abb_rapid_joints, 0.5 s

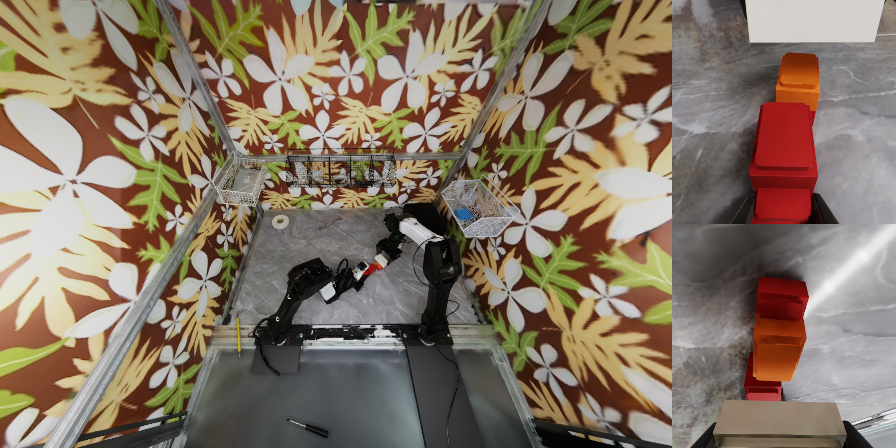R joints 14 115 91 -74 -19 66, 319 -164 91, -23 27 -93, -80 -60 2, 63. L joints -55 124 39 64 -2 1, 274 -78 20, 55 -75 -37, -81 -59 1, 31. Camera -138 52 922, 64 2 -77, 0 -100 -2
T_ROB_R: MoveAbsJ [13.6,115.0,91.4,-74.5,-18.5,66.1], vmax, fine, tool0;
T_ROB_R: g_MoveTo 63.3;
T_ROB_L: MoveAbsJ [-54.5,124.1,38.8,64.4,-1.8,0.9], vmax, fine, tool0;
T_ROB_L: g_MoveTo 31.1;

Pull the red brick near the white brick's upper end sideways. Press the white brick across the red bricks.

T_ROB_R: MoveAbsJ [14.4,115.2,95.8,-72.4,-9.8,71.4], vmax, fine, tool0;
T_ROB_R: g_MoveTo 23.1;
T_ROB_L: MoveAbsJ [-46.8,123.3,43.8,59.9,8.4,4.8], vmax, fine, tool0;
T_ROB_L: g_MoveTo 0.0;
